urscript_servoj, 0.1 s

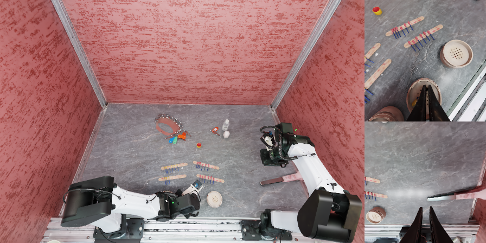R joints -8 76 59 -61 -3 -8, 255 -336 136, 21 0 -98, 0 -100 0, 13. L joints -79 84 31 -2 -22 -28, 117 4 42, 46 -45 -77, -70 -71 0, 4. Camera -124 56 882, 63 -1 -77, 1 -100 1
servoj([-0.1472, 1.3336, 1.0256, -1.0651, -0.0452, -0.1363]) # right
rq_move(219) # right
servoj([-1.3863, 1.4682, 0.5423, -0.0409, -0.3797, -0.4952]) # left
rq_move(243) # left

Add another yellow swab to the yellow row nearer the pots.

rq_move(217) # right
servoj([-1.3910, 1.4221, 0.5643, -0.0460, -0.4170, -0.4858]) # left
rq_move(255) # left
